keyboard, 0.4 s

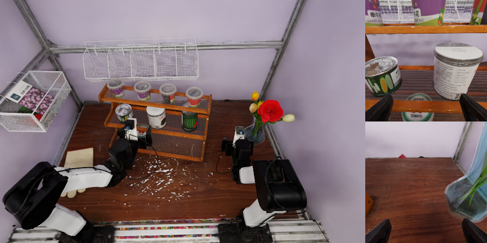R 255 766 532, 14 34 93, 99 -7 -13, 92. L -192 656 522, 14 7 99, 99 2 -14, 91. Camera 871, 0 76 65, 100 0 0

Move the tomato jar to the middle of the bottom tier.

L> a2 f43 s11 k1 q2
